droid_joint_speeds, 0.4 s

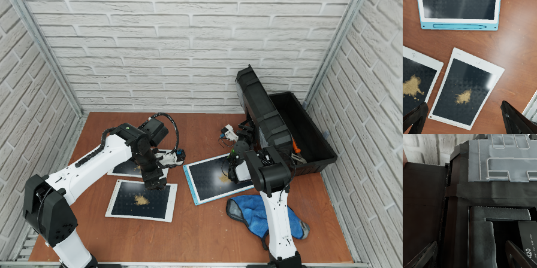R joints 16 135 64 86 45 -112, 542 -277 137, 85 -49 18, -4 27 96, 80. L joints -33 100 91 -73 7 37, 281 93 159, 5 -17 -98, -95 -31 1, 89. Camera -122 -52 885, 63 0 -77, 0 -100 1

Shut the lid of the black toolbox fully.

[-0.04, 0.04, 0.05, 0.01, -0.07, -0.04, 0.14, 0.00, 0.00, 0.00, 0.00, 0.00, 0.00, 0.04]
